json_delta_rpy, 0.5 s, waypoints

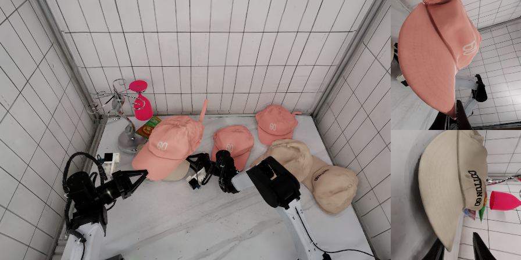R 446 87 36, 44 87 -21, 11 18 98, 34. L 266 225 248, 54 -84 -6, -20 -20 96, 7. Camera -96 61 903, 64 0 -77, -1 -100 0

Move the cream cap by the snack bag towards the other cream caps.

{"right": {"position": {"x": -4.6, "y": -7.2, "z": 19.2}, "rotation": {"roll": 9.8, "pitch": -2.3, "yaw": -1.6}, "grip": 0.00}, "left": {"position": {"x": -0.1, "y": 0.0, "z": -0.3}, "rotation": {"roll": 0.0, "pitch": -0.1, "yaw": 0.0}, "grip": 0.00}}
